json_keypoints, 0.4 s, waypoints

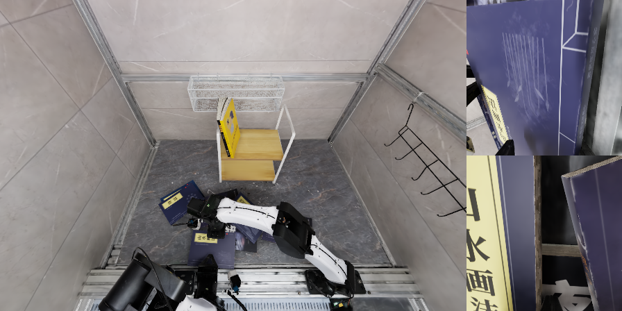R 182 128 27, 2 0 -100, 100 -6 2, 0. L 63 153 23, 81 -1 -58, -58 5 -81, 47. Camera -50 65 801, 65 0 -76, 0 -100 0
{"right": {"points": [179.7, 127.7, 146.6, 172.3, 128.3, 26.4, 192.3, 127.0, 26.9]}, "left": {"points": [-34.8, 154.2, 92.9, 43.1, 154.3, -4.3, 82.1, 150.9, 49.9]}}

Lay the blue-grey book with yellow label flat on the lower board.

{"right": {"points": [169.9, 127.1, 150.9, 160.4, 127.3, 30.9, 180.4, 125.9, 31.0]}, "left": {"points": [-35.6, 152.4, 102.3, 42.2, 148.9, 5.3, 80.7, 147.1, 58.5]}}
